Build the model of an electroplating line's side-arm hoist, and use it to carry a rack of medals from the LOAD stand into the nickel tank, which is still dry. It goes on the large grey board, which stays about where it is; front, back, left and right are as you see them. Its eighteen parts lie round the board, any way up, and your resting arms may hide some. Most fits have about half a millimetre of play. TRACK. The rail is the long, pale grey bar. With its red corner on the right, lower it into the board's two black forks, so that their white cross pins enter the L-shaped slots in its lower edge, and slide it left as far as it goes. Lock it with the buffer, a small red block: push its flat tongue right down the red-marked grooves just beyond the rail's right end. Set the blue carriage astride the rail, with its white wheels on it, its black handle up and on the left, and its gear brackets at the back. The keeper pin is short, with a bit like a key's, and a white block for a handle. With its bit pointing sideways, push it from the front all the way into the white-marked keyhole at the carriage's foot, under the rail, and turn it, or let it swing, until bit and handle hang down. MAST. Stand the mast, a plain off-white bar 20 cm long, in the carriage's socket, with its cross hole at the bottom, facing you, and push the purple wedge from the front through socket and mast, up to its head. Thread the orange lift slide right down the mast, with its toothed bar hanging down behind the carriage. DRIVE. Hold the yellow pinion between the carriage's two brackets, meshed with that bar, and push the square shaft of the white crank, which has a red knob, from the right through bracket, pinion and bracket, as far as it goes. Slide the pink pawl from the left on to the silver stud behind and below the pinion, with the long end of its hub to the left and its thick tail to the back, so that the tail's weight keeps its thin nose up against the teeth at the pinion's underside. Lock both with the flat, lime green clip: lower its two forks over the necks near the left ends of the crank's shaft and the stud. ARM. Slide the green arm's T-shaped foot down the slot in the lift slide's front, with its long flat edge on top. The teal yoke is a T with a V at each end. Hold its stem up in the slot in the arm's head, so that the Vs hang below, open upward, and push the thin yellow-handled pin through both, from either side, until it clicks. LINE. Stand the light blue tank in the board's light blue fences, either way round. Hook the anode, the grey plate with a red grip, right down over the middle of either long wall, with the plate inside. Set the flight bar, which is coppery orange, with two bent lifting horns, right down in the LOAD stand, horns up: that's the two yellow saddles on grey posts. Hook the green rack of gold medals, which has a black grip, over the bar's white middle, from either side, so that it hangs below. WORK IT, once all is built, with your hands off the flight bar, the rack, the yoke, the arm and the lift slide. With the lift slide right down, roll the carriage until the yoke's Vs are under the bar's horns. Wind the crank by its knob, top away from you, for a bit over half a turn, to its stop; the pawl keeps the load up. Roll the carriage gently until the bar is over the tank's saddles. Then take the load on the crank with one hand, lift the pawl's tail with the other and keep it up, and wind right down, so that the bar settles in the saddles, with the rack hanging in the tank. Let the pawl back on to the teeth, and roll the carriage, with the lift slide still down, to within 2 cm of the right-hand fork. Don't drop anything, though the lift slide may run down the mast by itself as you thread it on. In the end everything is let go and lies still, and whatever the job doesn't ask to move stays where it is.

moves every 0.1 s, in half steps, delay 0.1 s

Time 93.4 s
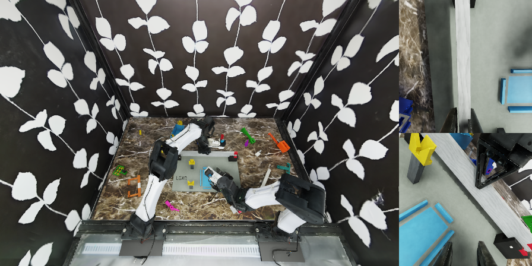C550 R521700350471543586566444550025 L512701377525597500498500400010

L498524500
L498522498
L500518498
L500514498
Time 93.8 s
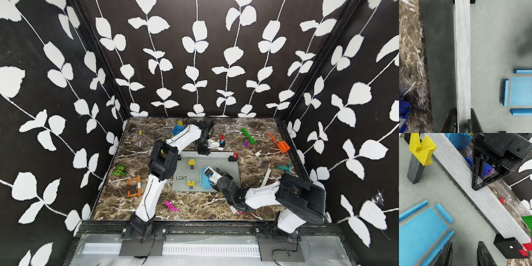C550 R521700350471543586566444550025 L512703377525597500498500400010

L500508500
L500508498
L500508498
L500508498
L500506498
L500504500
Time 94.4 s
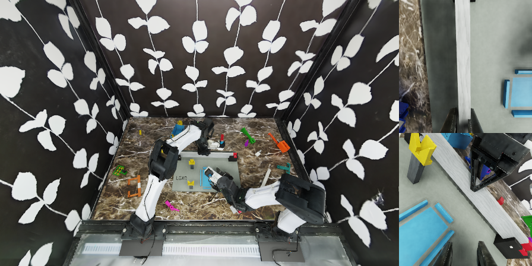C550 R521700350471543586566444550025 L512704377525597500498500400010

hold
hold
L500504498
hold
hold
L498504500
L498504500
hold
hold
L498502500498500500514
L500500500500500500506
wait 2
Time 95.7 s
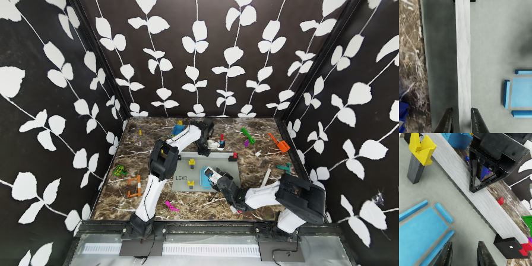C550 R521700350471543586566444550025 L512704377525597500498500400017

hold
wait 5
L500500500500502500495
L500500500500502500495
L500500500500500500495
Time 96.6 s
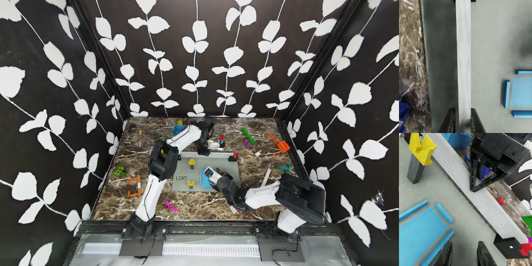C550 R521700350471543586566444550025 L512704377525597500498500400012

L500500500500500500495
L500500500500500500495
L500500500500500500495
L500500500500500500495
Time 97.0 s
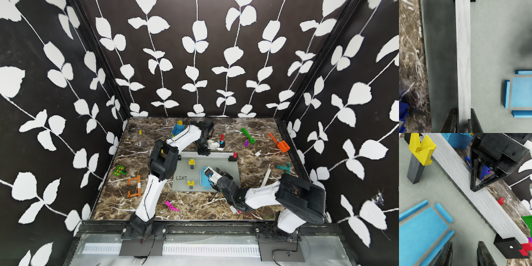C550 R521700350471543586566444550025 L512704377525597500498500400010

L500500500500500500508
hold
hold
hold
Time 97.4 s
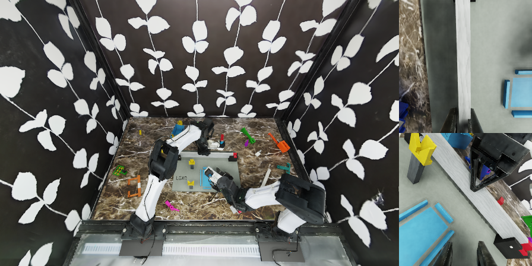C550 R521700350471543586566444550025 L512704377526597500498500400010

L496500501
L490500500
L488500501
L484500499
L480500500
L476500501
L473502500499500504500
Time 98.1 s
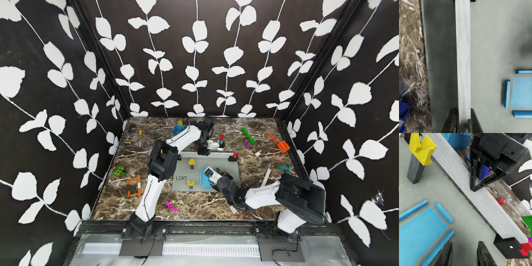C550 R521700350471543586566444550025 L511704377526597500498501400010

L473504500
L473504500499498506500
L473504500499498506500
L473504500497498507500
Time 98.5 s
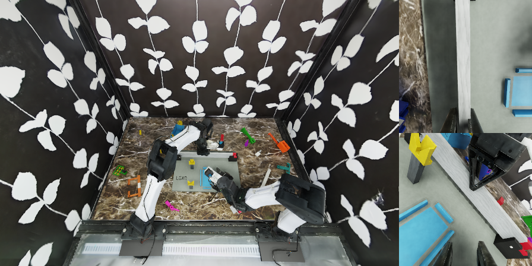C550 R521700350471543586566444550025 L511704377527596501498501400010

L473504500497500507500
L473504500497500507500
L473504500497500507500
L475504499497498507500
L477502499497500507500
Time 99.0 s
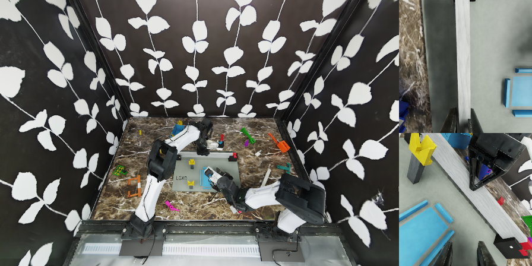C550 R521700350471543586566444550025 L511704377528596500498501400010

L477502499497500507500
L477504499498500509500
L479502498500500508500
L487504499499500506500
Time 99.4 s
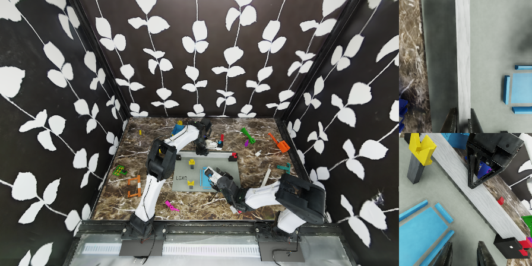C550 R521700350471543586566444550025 L509704377527596499498500400010

L500502498
hold
hold
hold
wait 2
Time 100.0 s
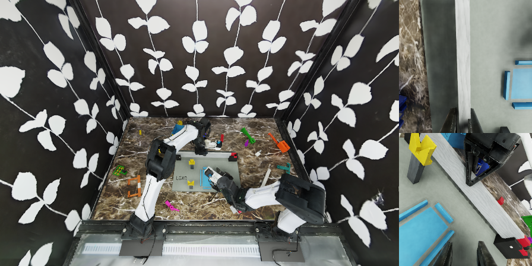C550 R521700350471543586566444550025 L508704377526597499498500400010

hold
hold
hold
hold
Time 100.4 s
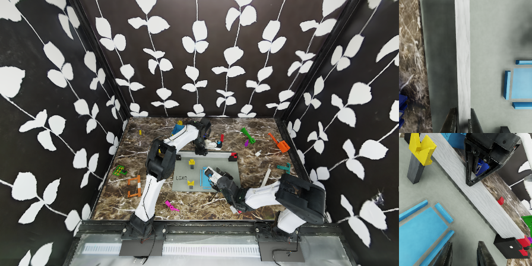C550 R521700350471543586566444550025 L508704377525597500498500400010

hold
L504500499500500498490
L508498500499500496490
L506498501499500496525
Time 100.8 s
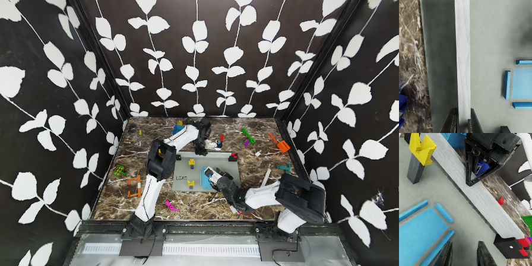C550 R521700350471543586566444550025 L508704377525597500498500400010

L506498501499500496525
L511498502499500494519
L532492505501502484500
L545490509503504477500
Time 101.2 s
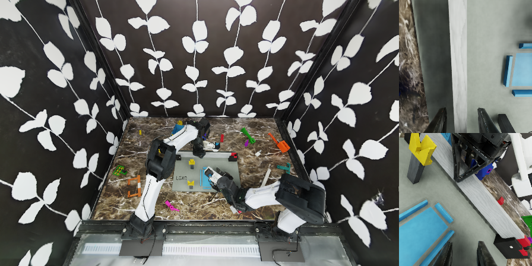C550 R521700350471543586566444550025 L503705376516599499499499400033

L547490508503504477500
L541480508501504477500
L529472504500502482500
L519462502499502486500
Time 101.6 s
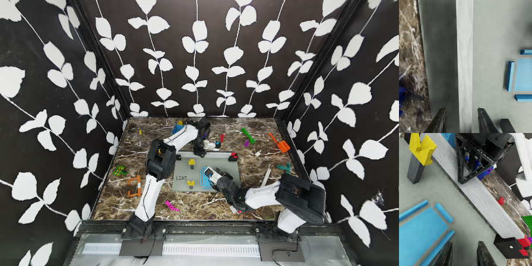C550 R521700350471543586566444550025 L505705377520598500499500400033

L515452501499502488500
L506440499500502490500
L499434496498502492500
L499446494498500492500
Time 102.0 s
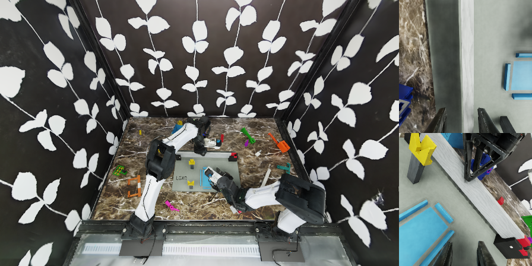C550 R521700350471543586566444550025 L506701378522598500498501400033

L501456496498500492500
L503470493498500492500
L505476495498500492500
L508476498500500490500
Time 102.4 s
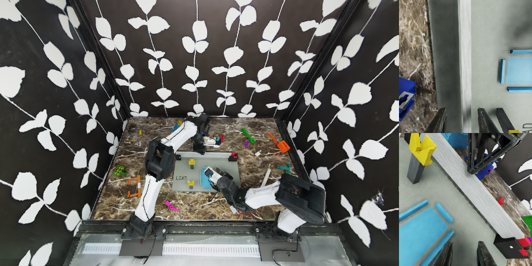C550 R521700350471543586566444550025 L505698377522598500498500400033

L508476498500500490500
L508476500500500492500
L506482501501500494500
L504488501
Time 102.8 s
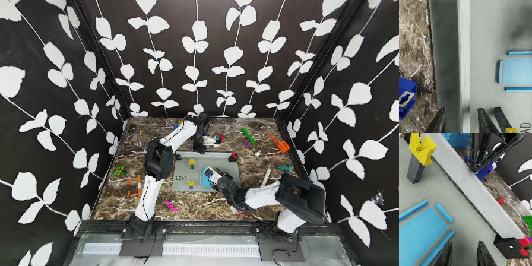C550 R521700350471543586566444550025 L506695377525597499498500400033

hold
hold
hold
hold
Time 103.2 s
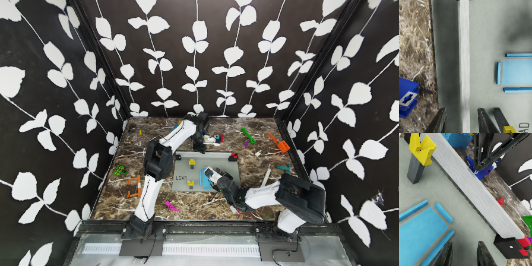C550 R521700350471543586566444550025 L506694377526597499498500400033

R500494492498502500521 L494492501502498500500
R501486484497504503521 L490480500502496498500
R496472493493510508512 L475456497503488493500
R493460508489518515500 L461436492504482491500
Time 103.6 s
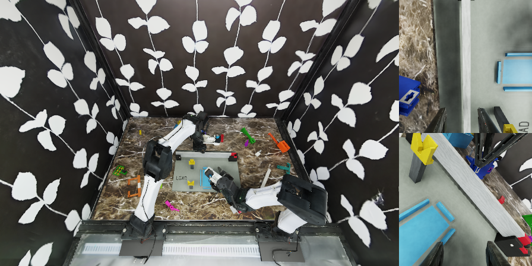C550 R521700348471544585566445551045 L505692377527596501499501400033

R487452544484530520500 L440418478505470485500
R484450567479536525500 L427410467504462479500
R491458592475542528500 L418412454505454474500
R500476602469544527500 L420416452508448470500
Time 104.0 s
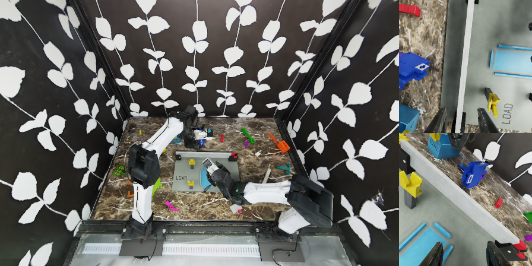C550 R517689355475544586579459545045 L494677373534594509513505401033

R509500607464542524500 L424434443509448465500
R513506606464542524500 L428446440510448463500
R523510606465542526500 L436464440510450461500
R529512604465542528500 L442474441510450461500
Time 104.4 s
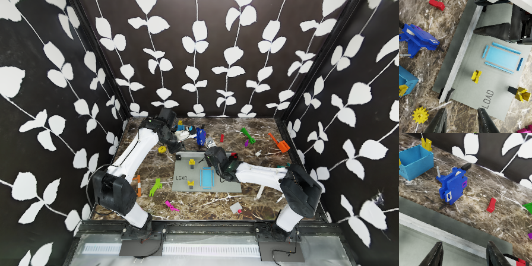C550 R517683376487552585594478527045 L479664361544586525539507408033

R542524601465542528500 L456490446510456463500
R550534600465542528500 L463500453509460465500
R558560590464542524500 L475510469508468470500
R563578583461540521500 L481514479507472474500
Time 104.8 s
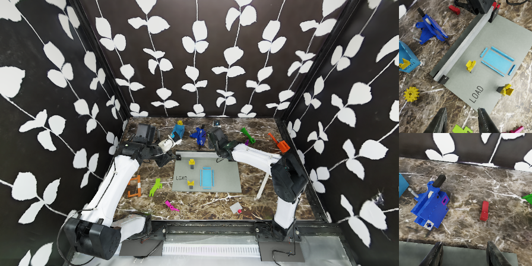C550 R524682395498561580600497505045 L469660348550576541560504420033

R557598557462532512500 L490516492504478479500
R549608537465526508500 L493516497502484483500
R533602511469516500500 L500512508501490487500
R521592502475510497500 L503512514500494492500
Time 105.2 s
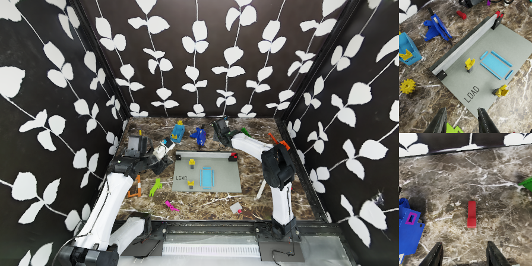C550 R535694406507572569599504486045 L466661344552570549568501427033

R510568498483504496500 L504510518499496494500
R506550499487502497500 L504512518
R502532502491500498500 L501514516
R500522502493500497500 L501514516
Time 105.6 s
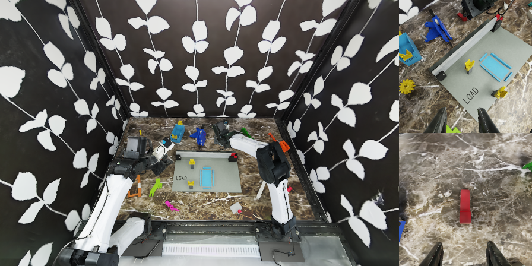C550 R537703405509577563599502483045 L466661344553569549569499427033

R500518502 L501512514
R501518504 L502508510
R501518504 L501504506
R500518502
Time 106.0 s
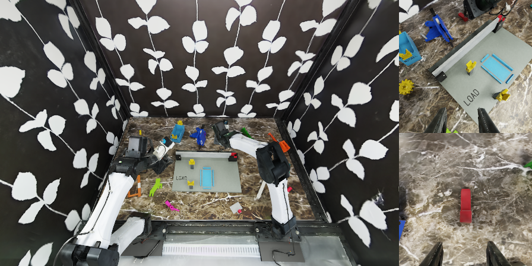C550 R536704406509578562599502483045 L466662345553569550569498428033

R502516500
R504510499
hold
hold
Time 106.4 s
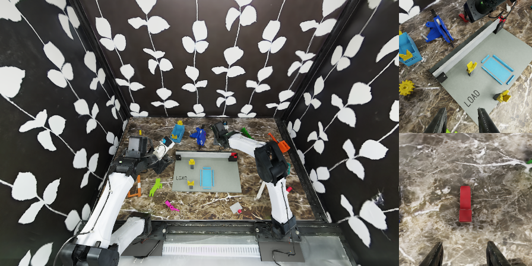C550 R537706405510579560599500483045 L466662346553568550570498428033

hold
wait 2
R501510506
R503518514
R503530524
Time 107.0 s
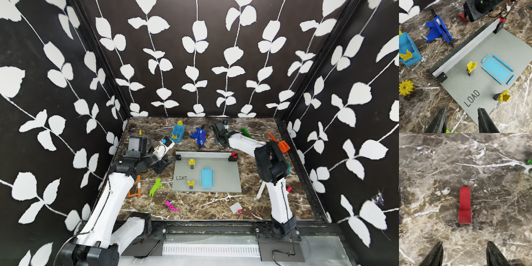C550 R537707406510579560598500483045 L466662346553568550570498428033

R503536532
R500522527
R498516527505496503500
R493510526507496503500
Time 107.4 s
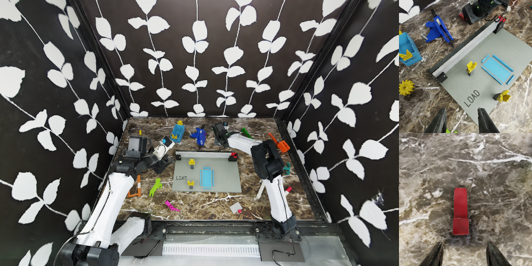C550 R539713409512581558598499481045 L466663346553568550570498428033

R491506526507496503500
R495510524504496501500
R494510520
R496504517
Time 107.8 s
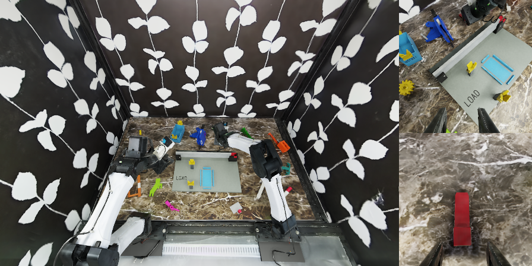C550 R539715411511580558598500482045 L466663346553568550570498428033

R496504517504498501500
R496506517504498501500
R496508519506498501500
R496510517504498501500
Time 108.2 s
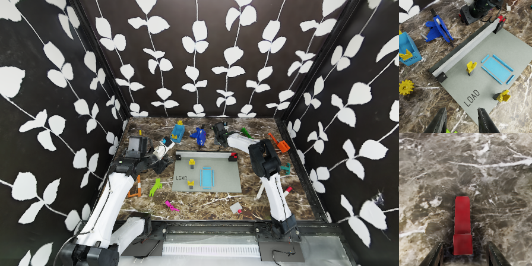C550 R539717413511580559598500482045 L466663346553568550570498428033

R497506513
R495500513504496501500
R494496511504496501500
R494496510504496501500
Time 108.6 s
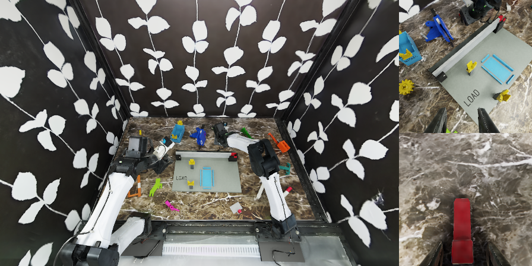C550 R539718414511580558598500482045 L466663346553569550570498428033

R496496509
R495496507
R495498505
hold
